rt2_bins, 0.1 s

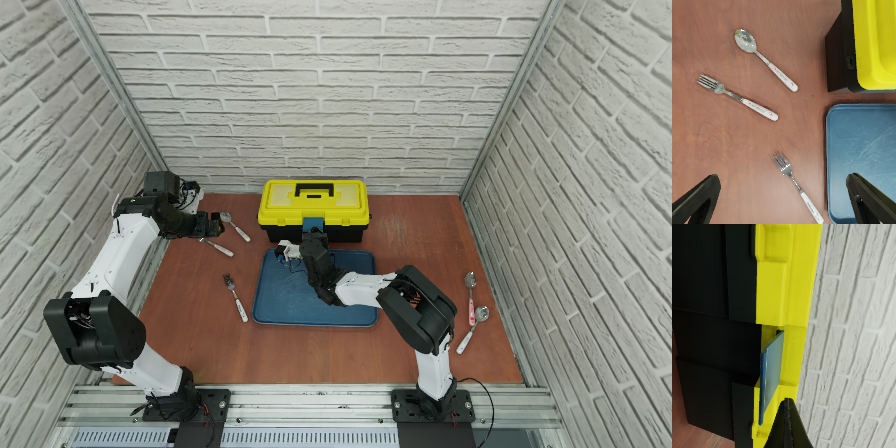R 427 -1 177, 98 10 -20, 19 9 98, 0. L 398 307 218, 47 -12 -88, -3 -99 12, 90. Camera -121 -58 895, 62 -1 -78, 0 -100 1

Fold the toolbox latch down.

0 128 128 128 129 128 128 255 128 128 128 128 128 128 0
